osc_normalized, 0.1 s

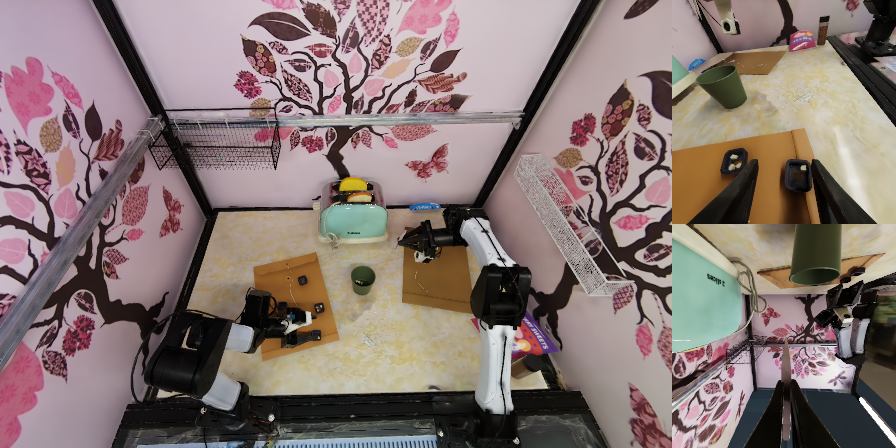R 457 -122 210, -4 98 -19, -100 -4 0, 9. L 229 138 53, 23 -89 -39, -97 -19 -12, 55. Camera -85 39 907, 65 5 -76, 8 -100 0

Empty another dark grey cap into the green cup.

[0.000, 0.000, 0.000, 0.000, 0.000, 0.000, 1.00, -0.010, 0.002, -0.027, 0.001, 0.034, -0.008, -0.29]
